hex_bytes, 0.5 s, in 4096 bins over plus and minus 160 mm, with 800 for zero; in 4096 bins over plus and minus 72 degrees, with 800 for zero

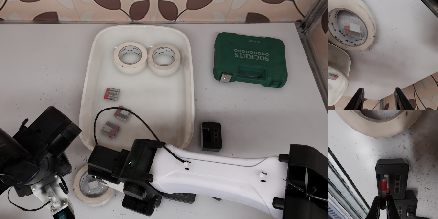R -22 663 118, -2 100 -2, 31 2 95, 8. L -230 585 158, -15 96 23, -85 0 -53, 47. Camera 729, 3 88 47, 100 -4 0

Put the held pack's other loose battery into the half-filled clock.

7F27FB8068087F180AFFF800800800800800800825
